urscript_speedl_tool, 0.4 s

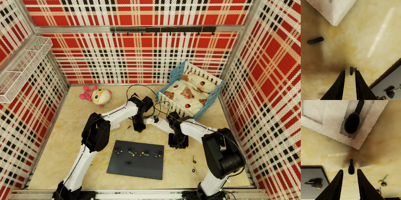R 143 861 373, -1 100 0, 99 1 -13, 31. L -70 866 488, -1 100 0, 21 0 -98, 22. Camera 885, 0 77 64, 100 0 0

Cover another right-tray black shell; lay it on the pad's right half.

speedl(in_tool([0.001, -0.001, 0.000, 0.00, 0.00, 0.00]), a=5) # right
rq_move(169) # right
speedl(in_tool([-0.001, 0.001, 0.002, 0.00, 0.00, 0.00]), a=5) # left
rq_move(195) # left
